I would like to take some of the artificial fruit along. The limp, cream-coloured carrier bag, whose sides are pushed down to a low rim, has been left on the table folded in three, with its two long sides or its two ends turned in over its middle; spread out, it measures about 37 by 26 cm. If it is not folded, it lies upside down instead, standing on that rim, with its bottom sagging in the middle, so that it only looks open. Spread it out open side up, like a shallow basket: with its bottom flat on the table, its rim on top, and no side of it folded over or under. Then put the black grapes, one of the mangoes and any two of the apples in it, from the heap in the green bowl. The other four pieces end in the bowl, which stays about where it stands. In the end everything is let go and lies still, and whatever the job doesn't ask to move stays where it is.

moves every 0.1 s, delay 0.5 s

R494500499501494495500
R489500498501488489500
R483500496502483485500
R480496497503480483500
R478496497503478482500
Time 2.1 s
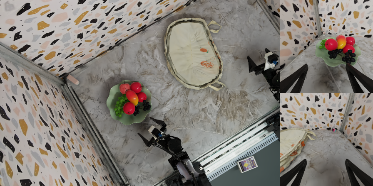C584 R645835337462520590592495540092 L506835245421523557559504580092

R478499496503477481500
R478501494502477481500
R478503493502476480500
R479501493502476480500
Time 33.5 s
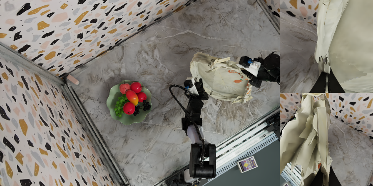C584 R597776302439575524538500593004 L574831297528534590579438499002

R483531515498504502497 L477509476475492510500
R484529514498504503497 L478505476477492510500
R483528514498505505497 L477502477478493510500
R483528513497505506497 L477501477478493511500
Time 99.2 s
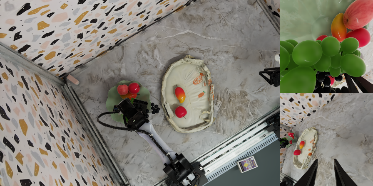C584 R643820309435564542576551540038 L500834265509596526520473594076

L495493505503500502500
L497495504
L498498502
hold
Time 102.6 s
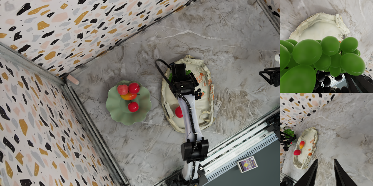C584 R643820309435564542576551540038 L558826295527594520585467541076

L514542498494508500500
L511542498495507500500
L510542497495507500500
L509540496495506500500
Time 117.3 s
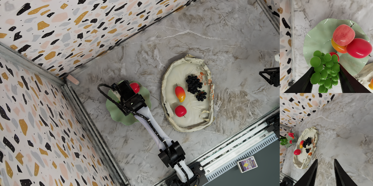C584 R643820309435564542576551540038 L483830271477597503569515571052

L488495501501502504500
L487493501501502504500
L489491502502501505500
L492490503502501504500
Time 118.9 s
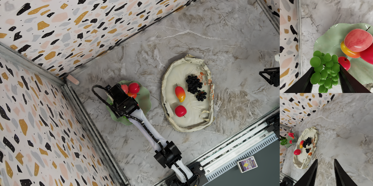C584 R643820309435564542576551540038 L475832268473596502572519566052

L500496500
L500496500
L500496500
L500496500
L501496500
L501497500
L500498500
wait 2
L501502499
hold
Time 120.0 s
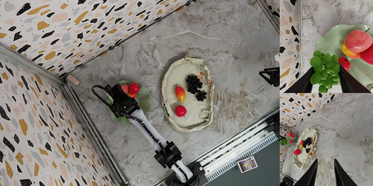C584 R643820309435564542576551540038 L475831268472596502572520566052

hold
L498512500
L495520501
L494524502
L495526502
L495527502499500498500
L495528501498500497500
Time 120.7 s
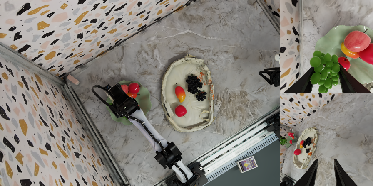C584 R643820309435564542576551540038 L475830269471596503572519567052

L495528500498500497500
L496529499498500497500
L498531498497500497500
L499533498497501496500
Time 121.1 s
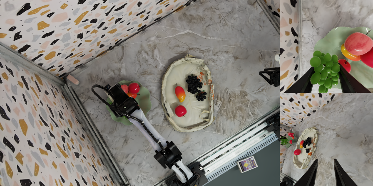C584 R643820309435564542576551540038 L474834270470595504572519567052

L499532498497501496500
L499531498497501496500
L499529498497500496500
L500527497497500496500
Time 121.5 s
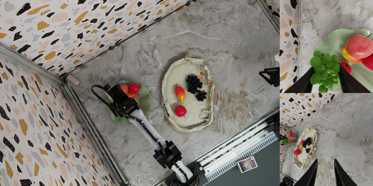C584 R643820309435564542576551540038 L473835270470595505571519567052

L500526497497500496520
L500526497496500496520
L500525497496500496514
L501525496496500496500
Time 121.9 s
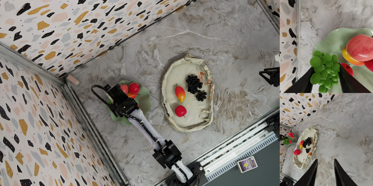C584 R643820309435564542576551540038 L473837270469595505572519567052

L501522496497500496500
L501515497498500497500
L501507499
L501505499
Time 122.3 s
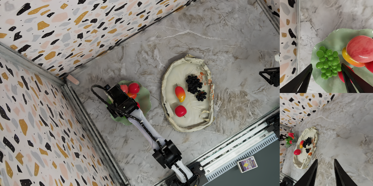C584 R643820309435564542576551540038 L472838270469595505571519567070

L501504499
L501503499
L501503499
L501503498
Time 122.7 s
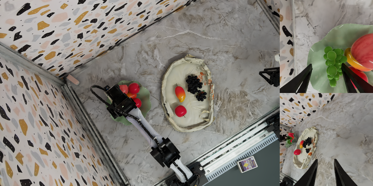C584 R643820309435564542576551540038 L472842270472596503572519567070

L501503498
L501502498
L501502498
L501502498
L501502498
L501502498
L501502498
L501502498
L501502498
L501501499
L501501498
L501501498
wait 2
L507480498
L512458497
L516449499501497499500
L517444505505493499500
L516453512509486500500
L518464517512481498500
L519473520514477497500
L517476522515475497500
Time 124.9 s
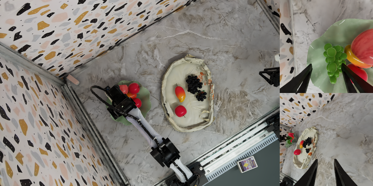C584 R643820309435564542576551540038 L474839267476597499573519566070

L515478523516474497500
L514478525517474497500
L514479526517474497500
L514478527517474497500
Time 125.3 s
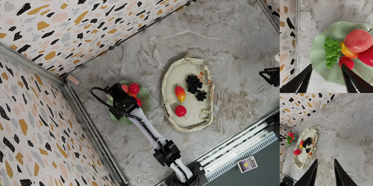C584 R643820309435564542576551540038 L478832269479598500563514577070

L514479527518474497500
L514479528518474498500
L513480528518474498500
L513479528518474498500
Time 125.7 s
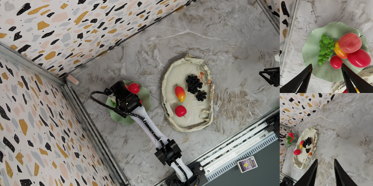C584 R643820309435564542576551540038 L483831273483599503543505590070

L513477528519474498500
L513476528520473499500
L512473527520475500500
L510467527520477501500
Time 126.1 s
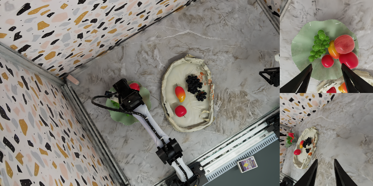C584 R643820309435564542576551540038 L487832277488599506520496598070

L508463528520481502500
L507465526517487503500
L507468524516488502505
L508469523516488502505
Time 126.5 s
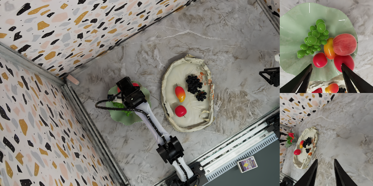C584 R643820309435564542576551540038 L490836281491599509495491599070

L509470523516488501500
L509469523516488502500
L507468522515491502500
L506468519514495503500
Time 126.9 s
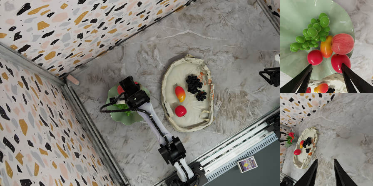C584 R643820309435564542576551540038 L491835284490599514480484597072

L504467517513497504500
L504467516512499504500
L504467516511499504500
L504467515511500504500
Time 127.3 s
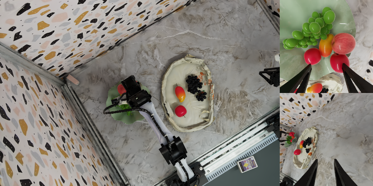C584 R643820309435564542576551540038 L493836286490598517469481593074

L503470514510500503500
L502478510507500502500
L498488505504500502500
L496495501
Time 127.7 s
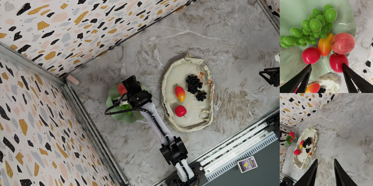C584 R643820309435564542576551540038 L493835287489598519466479592074

L497497500
L498497499
L499498499
L499498499
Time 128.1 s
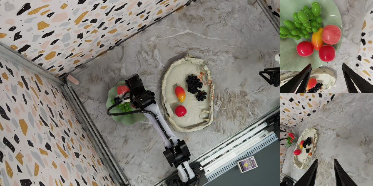C584 R643820309435564542576551540038 L495828290487596527467471590074

hold
hold
hold
hold
L496512502
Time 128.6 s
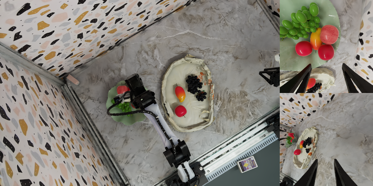C584 R643820309435564542576551540038 L495828290487595528468470590074

L494522505498499500500
L493529507
L494536506496500500500
L495541504495500499500
L496542503495500498500
L497539501495500498500
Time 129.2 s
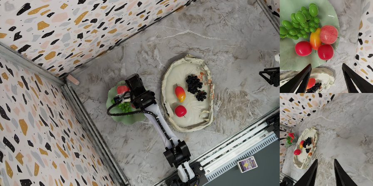C584 R643820309435564542576551540038 L494827291486595529468468589074

L497536502495500498500
L498535501495500498500
L498535500495500498500
L499535500495500498500
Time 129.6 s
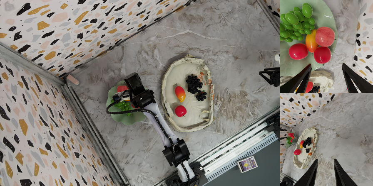C584 R643820309435564542576551540038 L493831293485594530468467589074

L499534499495500498500
L500532498494500498500
L500531497494500498500
L501529496494500497495
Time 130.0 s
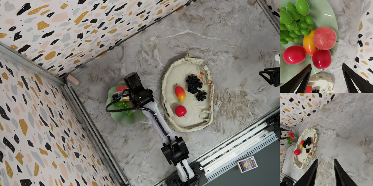C584 R643820309435564542576551540038 L492834295484594530468466588074

L501528496494500497495
L501528496494500497494
L501528496494500497494
L501524497495500498494
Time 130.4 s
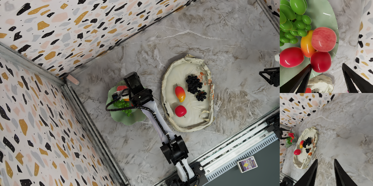C584 R643820309435564542576551540038 L491835295484594530468466588074

L501515497497500499494
L500504498499500500494
L499498500501500501494
L500497500501500501494
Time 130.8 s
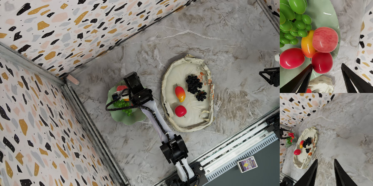C584 R643820309435564542576551540038 L491838295485595528468468589068

L500497500500500500494
L500496499500500500494
L501496499500500500494
L500496500500500500495
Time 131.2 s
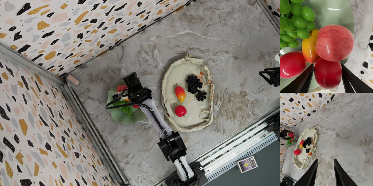C584 R643820309435564542576551540038 L492843295486596525467471590061

L500496500500500500495
L500496500500500500507
L500496500
L500496501
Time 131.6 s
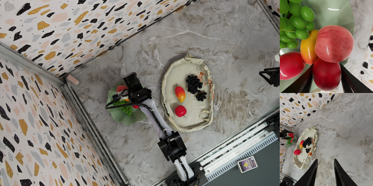C584 R643820309435564542576551540038 L492843295486596525467471590056

L499496501
L499497502
L499497501
hold
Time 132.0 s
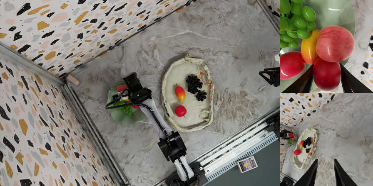C584 R643820309435564542576551540038 L492843294486596525467472590056

L506484501501500500500
L512469501502501500500
L515453502
L517441502503501501500
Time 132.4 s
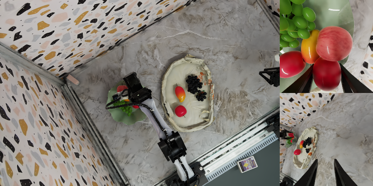C584 R643820309435564542576551540038 L492843294486596525467472590056

L528453506502507501500
L538473507500512501500
L542493505497514500500
L544502508497516500500
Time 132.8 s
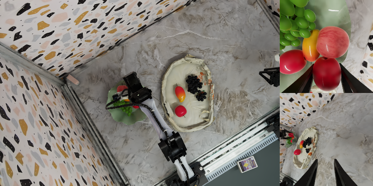C584 R643820309435564542576551540038 L493838294487596525468472590056

L543504509497517500500
L542502509498518501500
L543500511500518501500
L544502512500518501500
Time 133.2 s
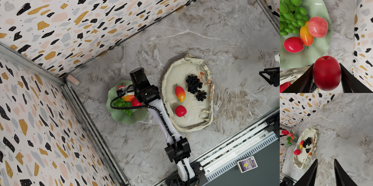C584 R643820309435564542576551540038 L502825299486594530477468592056

L544502514500518500500
L544503516501517500500
L544506516501517500500
L544509518501516500500
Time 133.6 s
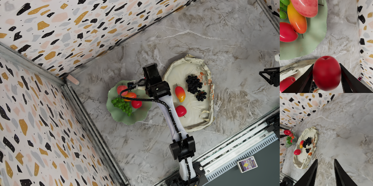C584 R643820309435564542576551540038 L516827302490595529494471595056

L532509515501512500500
L530516515501511500500
L531525516500512499500
L532532517499512499500
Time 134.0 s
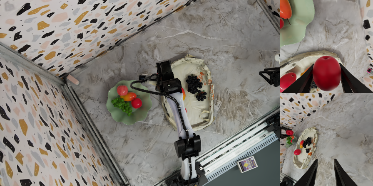C584 R643820309435564542576551540038 L530827305494595529511472595056

L527543513498509499500
L522547510498506499500
L516545507498503498500
L511540508
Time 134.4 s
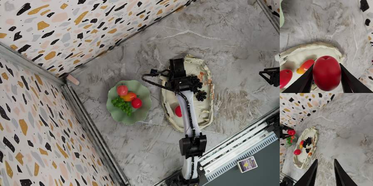C584 R643820309435564542576551540038 L541827309496595532524470592056

L508534508
L506528505
L505526504
L504526502
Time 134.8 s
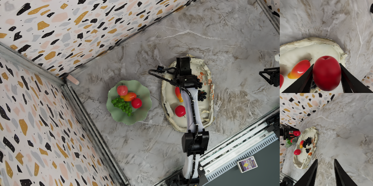C584 R643820309435564542576551540038 L549836311498595530531472591056

L504527501
L504529500
L504529500
L504529500
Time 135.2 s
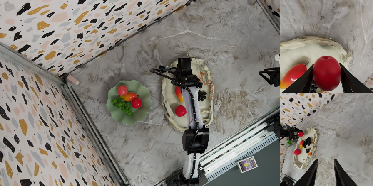C584 R643820309435564542576551540038 L550841312498595532532471590056

L504527500
L504523500
L504520499
L505519498498499498520
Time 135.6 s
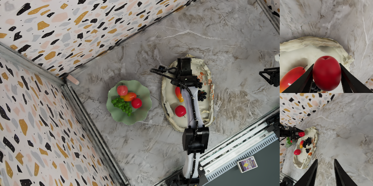C584 R643820309435564542576551540038 L550843313498595532532470590056

L505519498498499498520
L504519498498499498513
L503515498
L502511499
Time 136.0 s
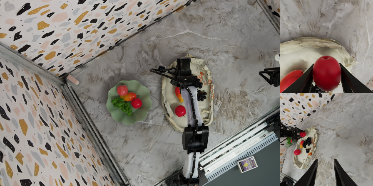C584 R643820309435564542576551540038 L550845313498595532532470590056

L502505499
hold
hold
hold
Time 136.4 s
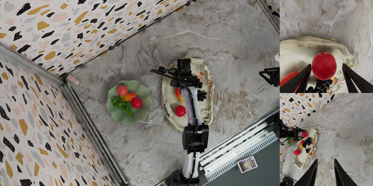C584 R643820309435564542576551540038 L551849313498595531531471591074

hold
L500477494
L500454488
L499435480
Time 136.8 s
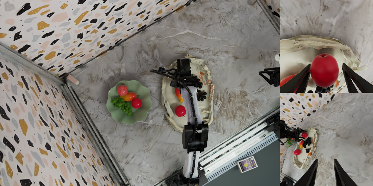C584 R643820309435564542576551540038 L551850313499595531530471591074

L497417476
L497428481504500501500
L494446474503499501500
L490466465
L486475455499497501500
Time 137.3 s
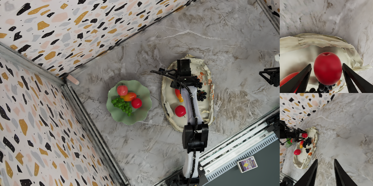C584 R643820309435564542576551540038 L551847310500596527530475592074

L486477467
L485472470503497501500
L485473468503498501500
L483475458502497501500
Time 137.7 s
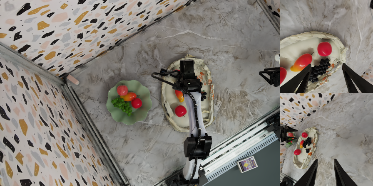C584 R643820309435564542576551540038 L552831304500595530530471591074

L485475469503498501500
L486475468504499501500
L487477466503499501500
L485478457
